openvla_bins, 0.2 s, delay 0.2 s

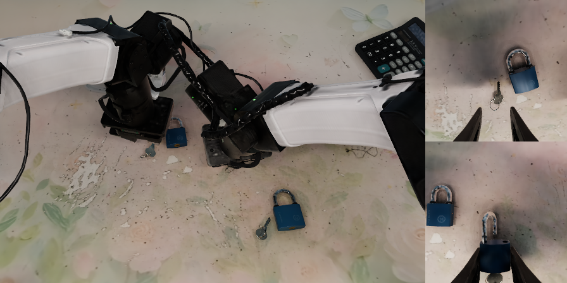R 28 10 816, -12 13 98, 98 -15 14, 37. L -114 -8 811, 3 45 89, 98 17 -12, 38. Camera 716, -1 -56 -83

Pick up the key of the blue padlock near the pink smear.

128 128 128 127 129 128 0 127 129 129 128 127 128 105
